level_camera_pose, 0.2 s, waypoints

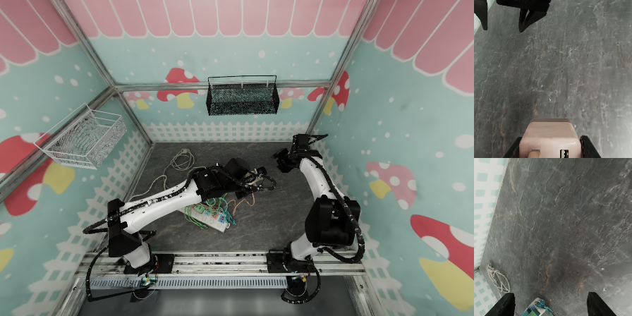R 202 615 480, -34 78 53, 51 63 -59, 57. L 59 562 319, 58 70 41, 34 25 -91, 40. Camera 795, 0 77 63, 100 0 0
R550654370466578553551563441057 L515640330558570541534525409040

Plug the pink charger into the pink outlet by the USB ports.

R560659367488588546569541440058 L500631315548574547555516418000
